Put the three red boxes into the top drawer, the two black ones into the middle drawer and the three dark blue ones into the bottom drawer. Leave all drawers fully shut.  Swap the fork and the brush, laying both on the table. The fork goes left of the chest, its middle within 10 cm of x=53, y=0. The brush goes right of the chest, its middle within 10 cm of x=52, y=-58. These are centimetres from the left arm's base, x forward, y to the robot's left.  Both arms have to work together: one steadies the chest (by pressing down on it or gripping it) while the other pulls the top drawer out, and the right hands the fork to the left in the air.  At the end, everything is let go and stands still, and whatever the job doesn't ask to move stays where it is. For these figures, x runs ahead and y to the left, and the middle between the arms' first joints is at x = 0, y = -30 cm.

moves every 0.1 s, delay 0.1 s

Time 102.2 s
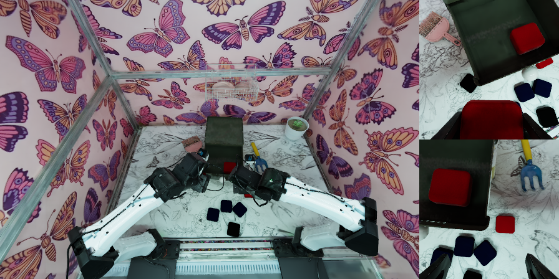C551 R536673333496583555600502504083 L488661336528580553590498456059

R510531505505504506500 L520495533501486501490
R508525505505503505500 L517496527501488501490
R507523506505503506500 L517497529502488500490
R507524507506503506500 L520498531503488499490
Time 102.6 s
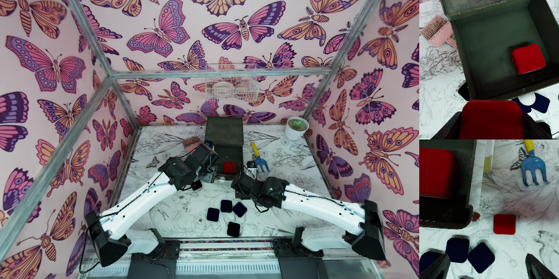C551 R538683332496583556600503503083 L495660344523581554593498464060

R511532506506503505500 L525500537503487499490
R508523505505503504500 L519502528503489500490
R503523506506502505500 L518504529502488501490
R499525507507501507500 L518505531501487502490
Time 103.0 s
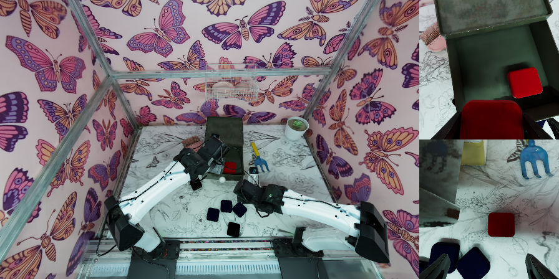C551 R541693332497581558600503501083 L502661352518581556596498472060

R501529506506501506500 L519505532500487503490
R505531508505501504500 L519512531499488504490
R504526513505501503500 L516515527498489505490
R506527514504501501500 L515513525499490505490
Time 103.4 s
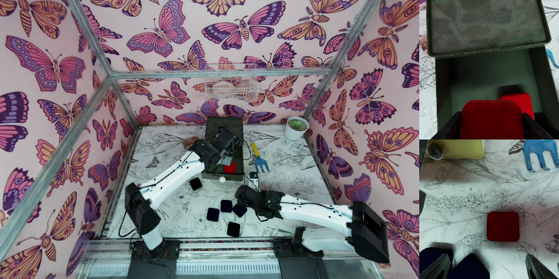C551 R543704332496580560600506500083 L511662363514581557598497480060

R507524511 L511512521499491504490
R506515507502500500500 L507512516500492504490
R505507504501500500500 L504511513500493504490
R506504502500500499500 L503510512501493503490
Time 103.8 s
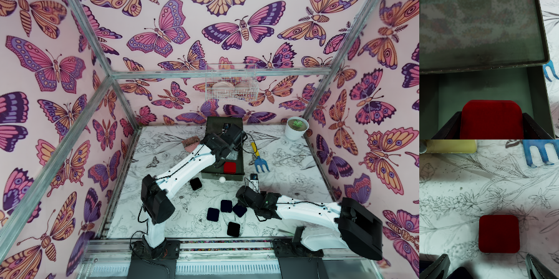C551 R544709334497579561600504499083 L516664368511582557599497485060

R508505500 L503510511501494503490
R508505499499500497500 L502510510501494503490
R509506499499500497500 L502509511501494503490
R510506498499500497500 L503509511502495503490
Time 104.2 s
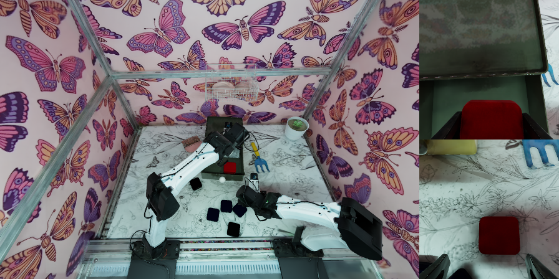C551 R545709335497579561600504499083 L518664371510581557599496487060

R511506498498500496500 L502510510501495504490
R511506498498500496500 L500510508501495504490
R510506498498500497500 L499508507501495504490
R508505498 L497509504501496504490
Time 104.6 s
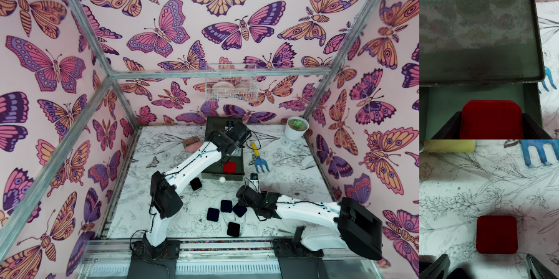C551 R546710334499580560600503499083 L519665373510581558599496488060

R508505499 L497508503501496504490
R507505498 L497508503501496504490
R505504498 L497508503501497504490
R501501498 L498508502500497503490
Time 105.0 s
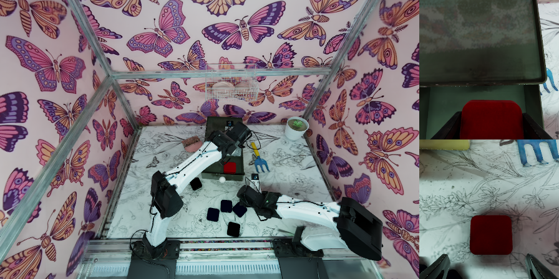C551 R548711334501581559600500499084 L519665373508581559599498490060

L498506501500498503490
L499503500
hold
hold
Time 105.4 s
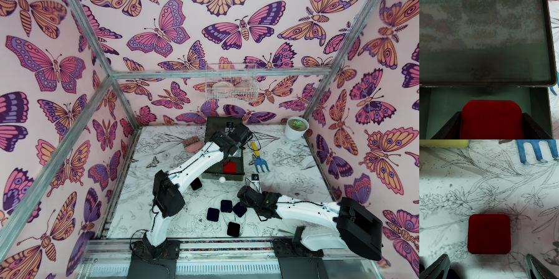C551 R548711334501581559600500499084 L518667373504581559600501492060

L500498501
hold
hold
hold
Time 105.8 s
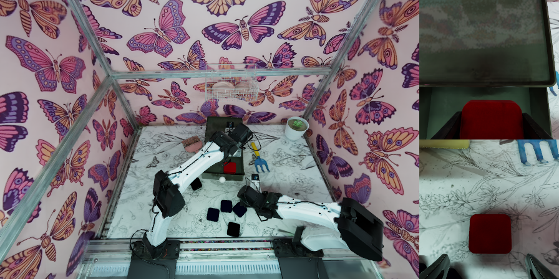C551 R548711334500581559600501499084 L518667374504581559600500492060

hold
R492504509503499504500 L501505506501500498490
R483507519506498507500 L503509512502499497490
R487517525505498506500 L503511511503499496490
R493524528503499503500 L504513508504499496490
R500523520500500500500 L501519505503499497490
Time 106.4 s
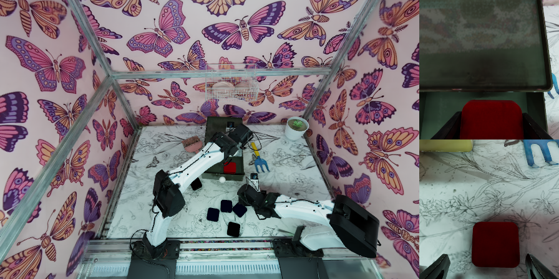C551 R547716339498579561600504499084 L520670375506580560600499492060

R503518513499500498500 L499517504503500497490
R500510507499499498460 L498513503503500496490
R501507503499499498460 L497508502503500496490
R500505502500499499460 L496501501503499496490
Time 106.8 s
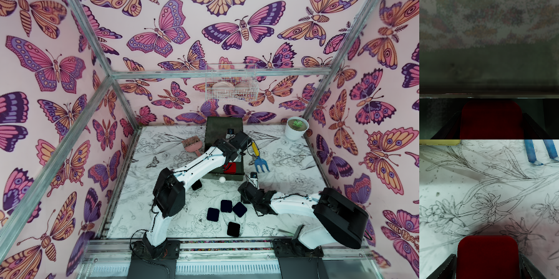C551 R548720341500580559600501498059 L520681375504581558600501492060

R500504502500499499460 L495498500502499497490
R505506499498500497460 L494498499
R510509496496501495460 L493499498
R512497487495501493490 L493499497500500499514
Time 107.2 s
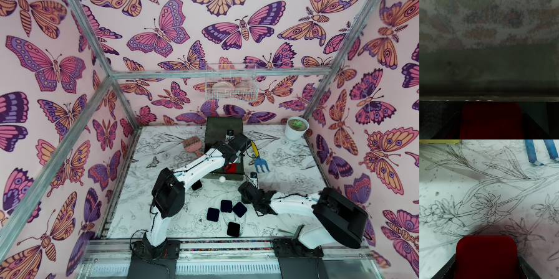C551 R548720341500580560600501499060 L520681375505580560600500492060

R514485478495502492490 L493499497499500499511
R514482477495502492490 L493499497499500500510
R508472479497497494490 L493500495498500501500
R503464483499493496490 L494502493497501502500
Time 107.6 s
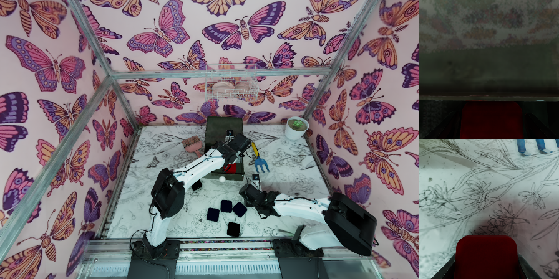C551 R552716335504584555600496500060 L520681375505580560600500492070

R500457483499490497490 L494504492496501503500
R498453488500486498490 L491496492496501503500
R497453492500483498490 L488489493495500504500
R498457494499482498490 L487483494495500504500
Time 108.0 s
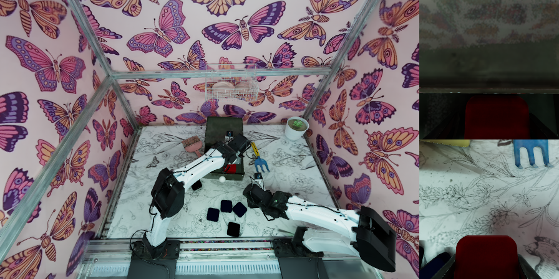C551 R551702331496582557599497511060 L518681373502582558600503492070

R497451495499479499490 L490463493498503500500
R496443496500476500490 L491451492499506498500
R495442496501476501490 L482463485498511499500
R494445496501477501490 L473474479498514500500
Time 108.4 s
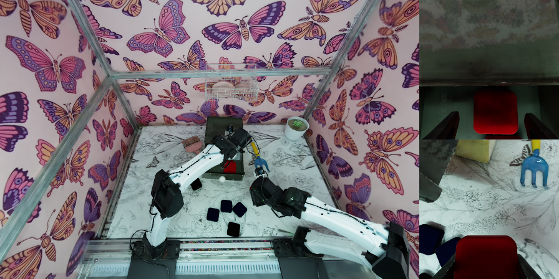C551 R551685330483581556596499530060 L518669373505581558599501489070

R493455495500478500490 L466490474496515501500
R490464498500479499490 L465495472495516502500
R486469501500480499490 L468496472495517502500
R483470504501480500490 L468498470494517502500
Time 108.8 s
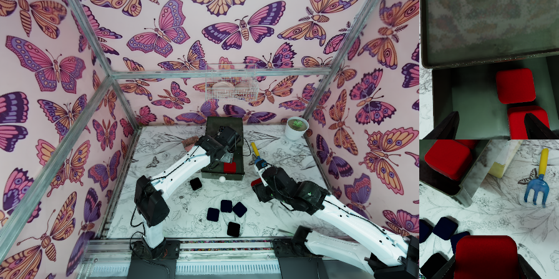C551 R549673330473581552588499547060 L506667365509584553597505477070

R484477504500484500490 L476497476495514501500
R480479509501484501490 L475497474495515501500
R475479513502483502490 L472499471494516502500
R470476517504482503490 L466502466493517503500
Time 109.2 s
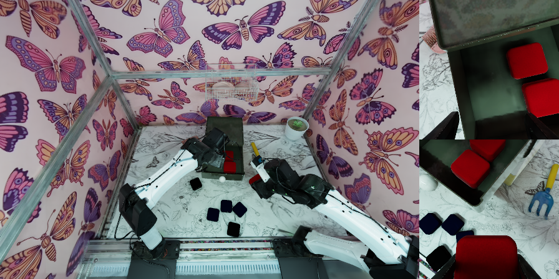C551 R545668332467582548581499559060 L497667358513587548594506465070

R464478521504480504490 L464499465493518503500
R459481525505479505490 L464499464493520502500
R459483526505480505490 L468501466493519502500
R456486527505479505490 L466509470493520502512
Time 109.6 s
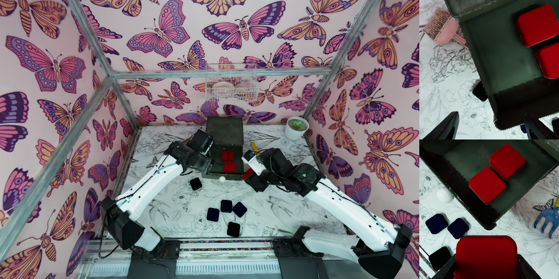C551 R537666338460582541570499572060 L485665350516590542588507453070

R454486527504478504490 L465515474493522502512
R459486524504481504490 L470517479493519502507
R461489522503481504490 L476522488494518501500
R464491519502481503490 L481527497495517500500
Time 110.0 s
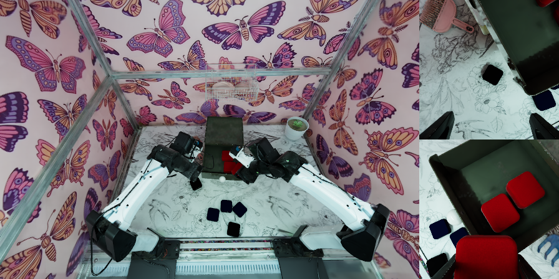C551 R527666344454582533556499583060 L474669347517593534580507441081

R465492519501481503490 L481532502496516500500
R463494520500479502490 L479532508497515500500
R462497519499478501490 L481532511498515501500
R466497516499480501490 L486529510498513500500
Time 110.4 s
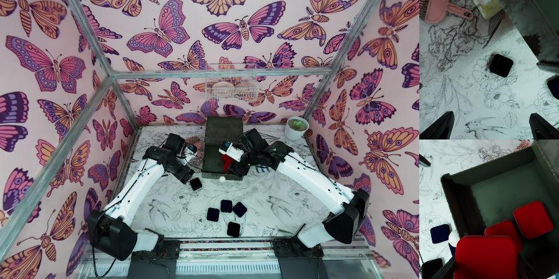C551 R517665350449582524541499591060 L464678349516595527574507433081

R468501515498480501490 L485531508496512500500
R471503512497481501490 L485531506496511499500
R471504513497482501490 L483531504495510499500
R476505509497485501490 L488527501496509499500
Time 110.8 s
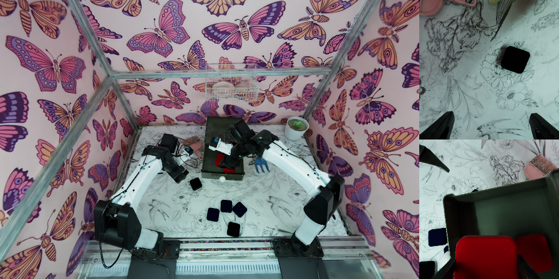C551 R508666356446583514525499597060 L457687352514597522569506428081

R480504508498488502490 L496517498497507497500
R482502507499490503490 L501510496498505496500
R482500508500491504490 L503506494498503496500
R482500508500492504490 L503506493497502496500
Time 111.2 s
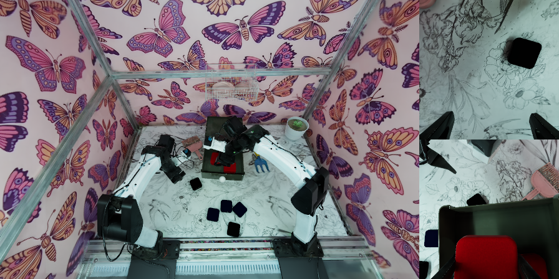C551 R503667359445583509516499599060 L455690353514597521566506425081

R484502508500494503490 L503506493497502496500
R485502507500494503490 L503506492497501496500
R486502506499495503490 L503506492497501495500
R485501506499495504490 L503506492497501495500
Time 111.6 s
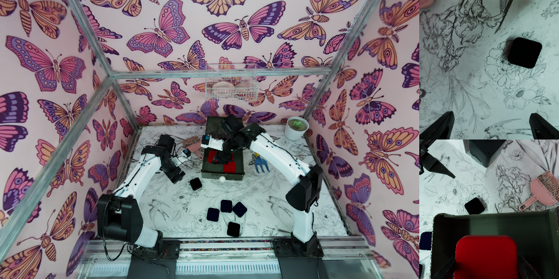C551 R501667361444583508512498599060 L455690353514597520566506425081

R485502506499495504490 L502505493497501496500
R488502504499495503490 L502503495498501497500
R490502503499496503490 L502501497
R492502501498497502490 L501501497
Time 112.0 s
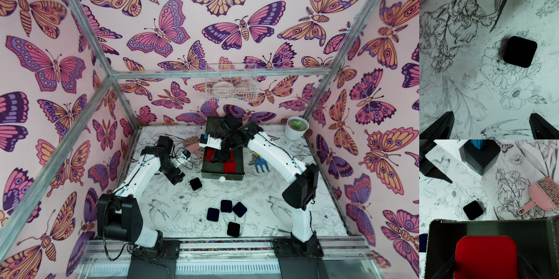C551 R499667362443582508510497600060 L455692352518597518566502425081

R492501501498498502490
R492502501498498502490
R492502501498498503490
R494503500498498502490
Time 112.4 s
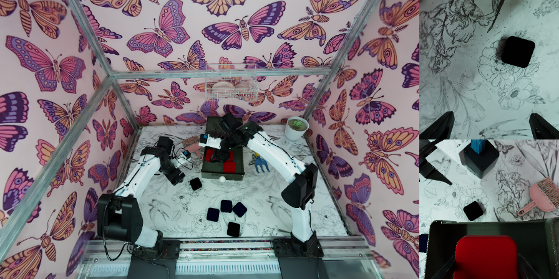C551 R498667362443582507509498600060 L456692351518597517566501425081

R495502500
R497499501
R498498501
R499498501
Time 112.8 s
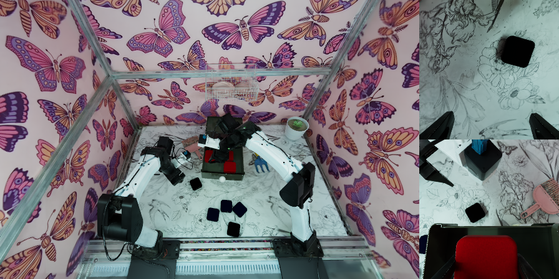C551 R497668362442581504508500600060 L456692351518597517566501425081

hold
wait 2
R501499503503500502490
R502499505505499503490
R502507506505499503490
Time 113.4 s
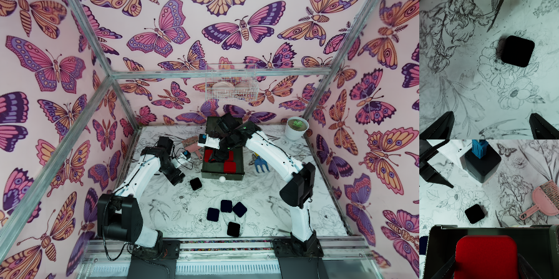C551 R496668363441581505507499600060 L456692351518597517566501425081

R502510505505500504490
R502510503504500504490
R502507501505501504490
R502503500505500504490
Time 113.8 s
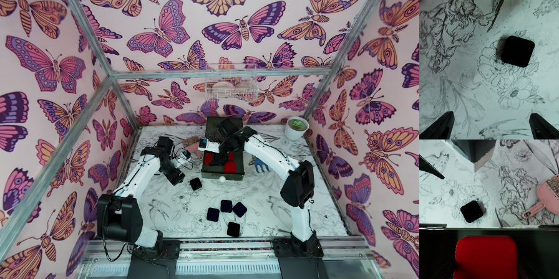C551 R497678364442581504506500600060 L456692351518597517566501425081

R503503499504501503490
R504501498503501503490
R506500496502501502490
R507498495
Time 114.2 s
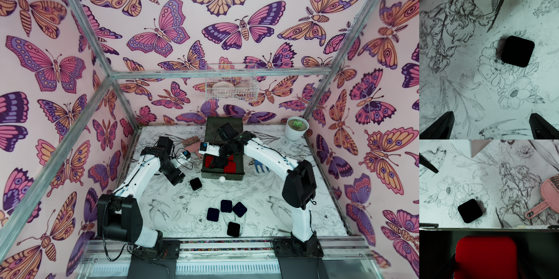C551 R497682363440580505506499600060 L456692351518597517566501425081

R507498495500501499490
R507498495499501499514
R507498495499501498510
R507498495499501498509
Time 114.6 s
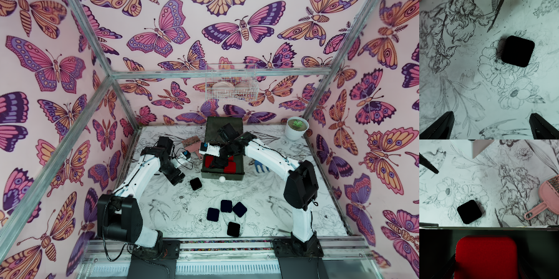C551 R497682363440580505506498600069 L456692351518597517566501425081

R507498495
R506498496
R505497496
R505499495499500498500
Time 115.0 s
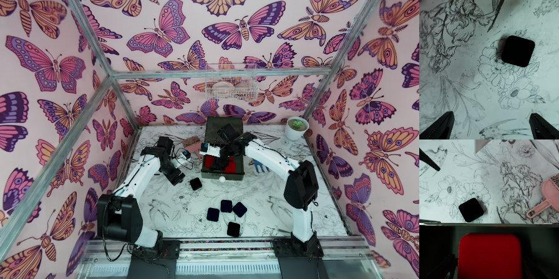C551 R498683362441581504506500600069 L455692351518597517566501425081

R505501495497500497500
R506492495496501496500
R508482495495501496500
R501458498500505500500
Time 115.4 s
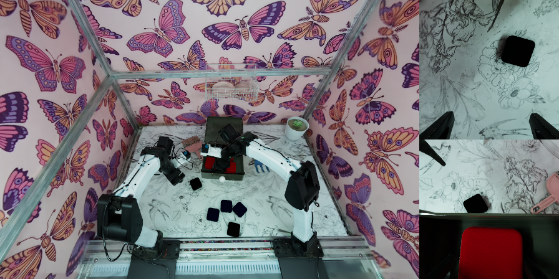C551 R500680360443582502506502600069 L455692351518597517566501425081

R495442500505508503500
R493457500506512504500
R492472500507514506500
R493486496505515505500
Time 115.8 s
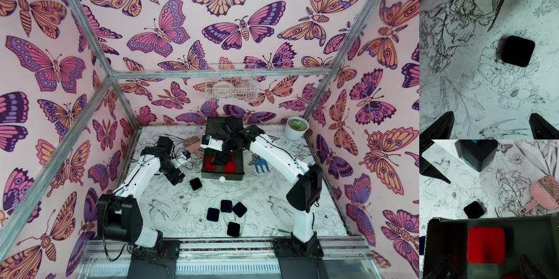C551 R500666360441580511515498599069 L455692351518597517566501425081

R493494498503517505500
R495494497503522505500
R497492493503526506500
R499489487503529506500
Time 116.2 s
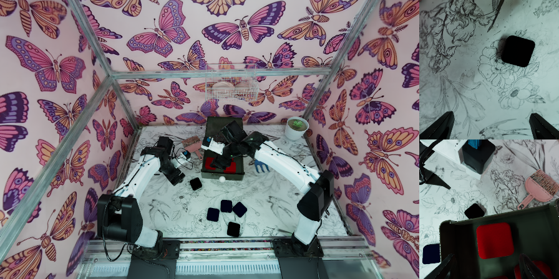C551 R501667355443580521532498595069 L455692351518597517566501425081

R499485487504531506500
R499486489504533506500
R501490490503534506500
R502495491503534505486
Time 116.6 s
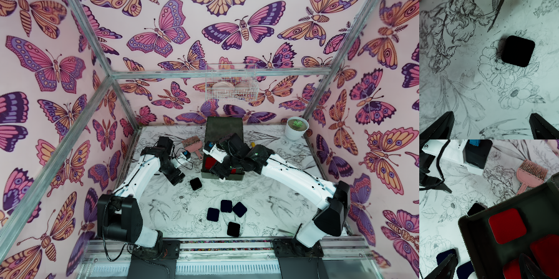C551 R502664346448578536555498584069 L455692351518597517566501425081

R504498492504534505486
R508502494504535505492
R512506494504535504500
R513512495505536503500
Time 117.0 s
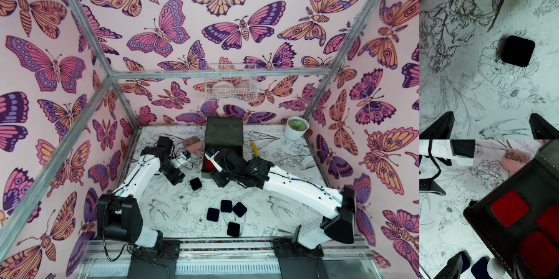C551 R504666340460577549576497565056 L455692351518597517566501425081

R513517495505535501500
R516519494505535500500
R518519494506535499500
R517516494507534500500
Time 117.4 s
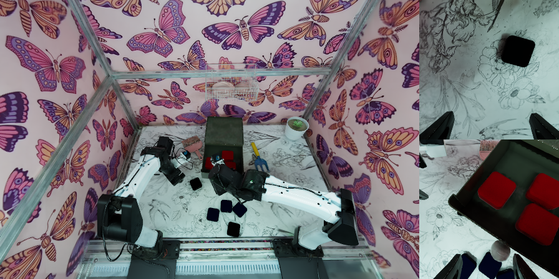C551 R508670335475576561591497541056 L455692351518597517566501425081

R516514493507534499500
R511514493507532501500
R507511494507531503500
R503505498507523503500
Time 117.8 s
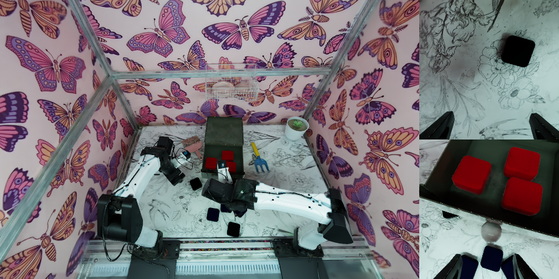C551 R511675331493575566599497514056 L455692351518597517566501425081

R501503506507517503500
R501502512507512501500
R498503514507509501500
R497505515506507500500
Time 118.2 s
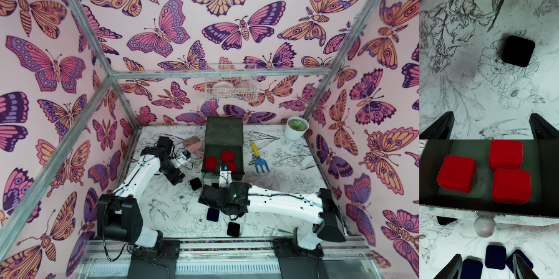C551 R512676330499573568600500501056 L455692351518597517566501425081

R496505516506507499500
R496505517506507499500
R495506516506506499500
R495503513506505500500
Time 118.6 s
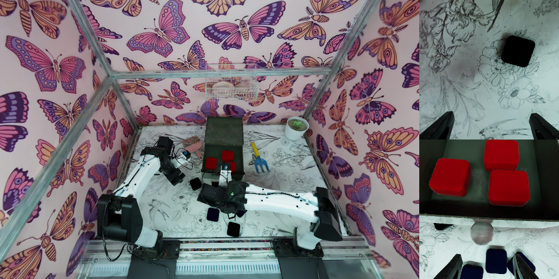C551 R512678333502573568600500497056 L455692351518597517566501425081

R495500511506504500500
R495500510506503499500
R496500509506503499500
R496500509505502499500
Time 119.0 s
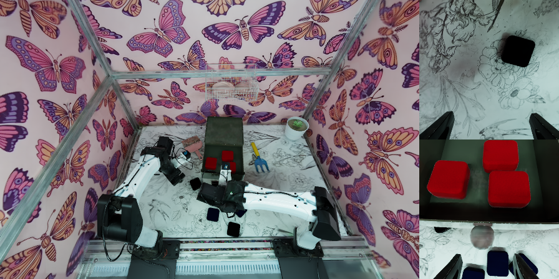C551 R512678333502572569600502496056 L455692351518597517566501425081

R496501509505502498500
R496501507504502498500
R497500505503501499500
R499498503
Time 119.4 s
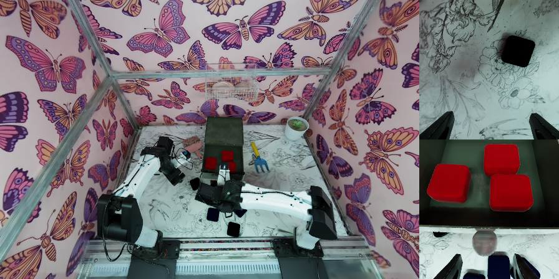C551 R511679335504570571600500494056 L455692351518597517566501425081

R500497501
R500498500
hold
hold
